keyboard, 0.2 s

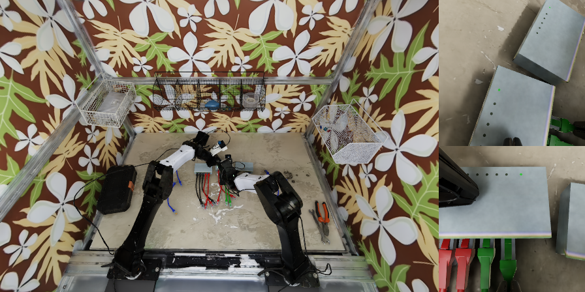R 33 864 531, -5 78 63, 100 0 8, 6. L -7 847 603, 71 70 5, 33 -27 -90, 0. Camera 886, -1 76 65, 100 2 0

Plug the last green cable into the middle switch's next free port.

R> w3 x6
